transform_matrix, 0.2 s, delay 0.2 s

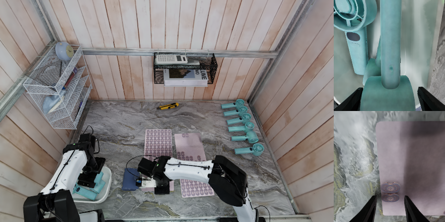R 168 43 18, 3 0 -100, 100 1 3, 46. L 198 346 83, -3 5 -100, 98 -19 -3, 79. Camera -93 48 896, 64 -3 -76, -2 -100 3
right matrix: -0.011 1.000 0.026 0.168 1.000 0.011 -0.004 0.043 -0.005 0.026 -1.000 0.018; gripper: 0.046
left matrix: 0.191 0.981 -0.026 0.198 0.981 -0.190 0.049 0.346 0.043 -0.034 -0.998 0.083; gripper: 0.079

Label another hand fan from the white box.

right matrix: -0.011 1.000 0.028 0.168 1.000 0.011 -0.008 0.042 -0.008 0.028 -1.000 0.017
left matrix: 0.191 0.981 -0.042 0.194 0.980 -0.189 0.054 0.346 0.045 -0.051 -0.998 0.082
